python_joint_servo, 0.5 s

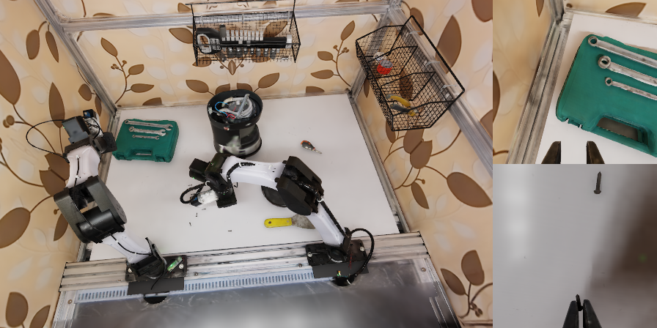R joints 60 125 101 -67 0 -40, 203 59 52, -1 -1 -100, 98 19 -1, 4. L joints 25 95 73 -25 11 11, 424 474 173, 69 13 -71, 18 -98 -1, 19. Camera -190 -1 956, 52 -2 -86, -8 -100 -2
right.servo_j([1.047, 2.181, 1.758, -1.166, 0.006, -0.701])
right.gripper.move(0.004)
left.servo_j([0.431, 1.651, 1.269, -0.435, 0.191, 0.190])
left.gripper.move(0.019)

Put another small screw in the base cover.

right.servo_j([0.854, 1.935, 1.460, -1.097, 0.009, -0.824])
right.gripper.move(0.000)
